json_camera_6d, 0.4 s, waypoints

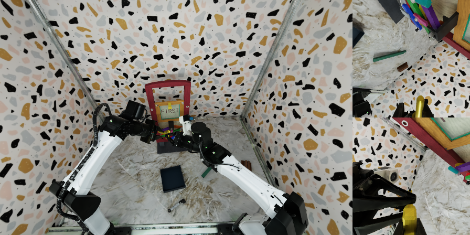R -37 86 652, -81 -16 56, 52 24 82, 12. L -71 80 669, 64 25 73, 25 -96 11, 19. Camera 865, -2 -68 -73
{"right": {"position": [-0.037, 0.086, 0.652], "rotation": [0.268, -0.957, 0.111, 0.516, 0.240, 0.822], "gripper": 0.012}, "left": {"position": [-0.071, 0.080, 0.669], "rotation": [-0.729, -0.117, 0.674, 0.253, -0.962, 0.107], "gripper": 0.019}}

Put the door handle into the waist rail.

{"right": {"position": [-0.038, 0.090, 0.652], "rotation": [0.253, -0.961, 0.113, 0.519, 0.234, 0.822], "gripper": 0.000}, "left": {"position": [-0.103, 0.096, 0.639], "rotation": [-0.693, -0.252, 0.676, 0.365, -0.931, 0.026], "gripper": 0.019}}
